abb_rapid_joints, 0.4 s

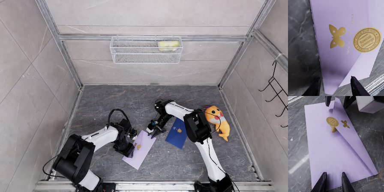R joints 30 142 108 -72 -49 -110, 298 14 15, -53 57 -63, 74 67 -1, 25. L joints -27 90 46 -49 18 5, 181 152 22, -18 -26 -95, -49 -81 32, 48. Camera -112 65 905, 64 0 -77, 0 -100 1
T_ROB_R: MoveAbsJ [30.1,142.4,108.3,-71.8,-48.9,-109.9], vmax, fine, tool0;
T_ROB_R: g_MoveTo 25.3;
T_ROB_L: MoveAbsJ [-26.9,89.9,45.5,-48.6,17.8,4.7], vmax, fine, tool0;
T_ROB_L: g_MoveTo 47.8;

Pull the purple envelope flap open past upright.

T_ROB_R: MoveAbsJ [30.3,143.1,108.8,-71.8,-46.8,-109.7], vmax, fine, tool0;
T_ROB_R: g_MoveTo 24.7;
T_ROB_L: MoveAbsJ [-37.8,84.9,50.9,-56.3,1.2,-7.5], vmax, fine, tool0;
T_ROB_L: g_MoveTo 53.4;
